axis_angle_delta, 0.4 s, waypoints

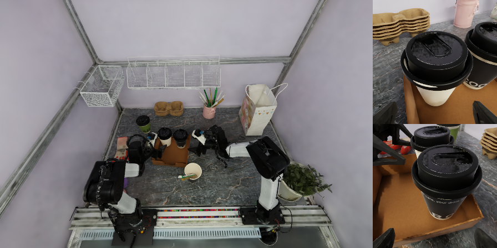R 369 22 82, 30 87 -38, 94 -34 -2, 88. L 371 222 88, 81 -47 -35, -50 -87 1, 87. Camera -117 50 866, 63 1 -77, -1 -100 -2

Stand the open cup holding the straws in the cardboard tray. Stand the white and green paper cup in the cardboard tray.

right position: -10.0 -8.2 3.3; rotation: 0.15 -0.05 0.99 8.5
left position: 3.0 8.6 1.5; rotation: 0.04 0.06 1.00 3.4; gripper: 8.8
